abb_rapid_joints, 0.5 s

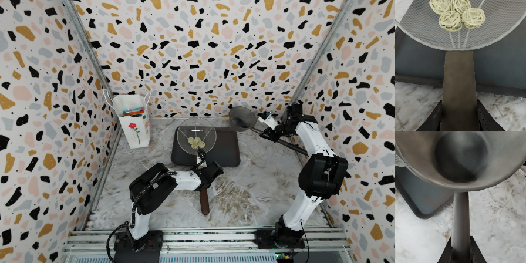R joints -10 108 98 -57 -32 -50, 445 -293 199, 41 47 -78, 73 -68 -2, 18. L joints -53 111 58 -6 -42 -46, 336 35 54, 77 7 -64, 9 -100 -1, 37. Camera -122 70 901, 64 -2 -77, -2 -100 2
T_ROB_R: MoveAbsJ [-10.5,108.2,97.9,-57.4,-32.1,-50.3], vmax, fine, tool0;
T_ROB_R: g_MoveTo 18.5;
T_ROB_L: MoveAbsJ [-53.4,111.0,58.2,-5.5,-41.5,-45.8], vmax, fine, tool0;
T_ROB_L: g_MoveTo 36.6;

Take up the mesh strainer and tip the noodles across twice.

T_ROB_R: MoveAbsJ [-3.9,111.3,104.6,-58.9,-27.8,-45.2], vmax, fine, tool0;
T_ROB_R: g_MoveTo 0.0;
T_ROB_L: MoveAbsJ [-42.0,99.8,52.6,-4.5,-26.0,-22.7], vmax, fine, tool0;
T_ROB_L: g_MoveTo 0.0;
